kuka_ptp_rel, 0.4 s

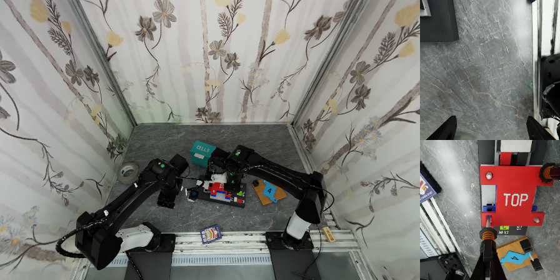R joints 54 100 92 -82 0 -25, 188 -49 177, 0 0 -100, 98 -21 0, 7. L joints -32 70 61 -81 1 69, 153 211 159, -1 2 -100, -98 21 1, 80. Camera -130 52 908, 63 -1 -78, -2 -100 0

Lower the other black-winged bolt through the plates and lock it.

R: PTP_REL {A1 0.08, A2 -0.04, A3 -2.28, A4 2.23, A5 0.00, A6 0.06}
R: GRIP(0.0)
L: GRIP(79.6)
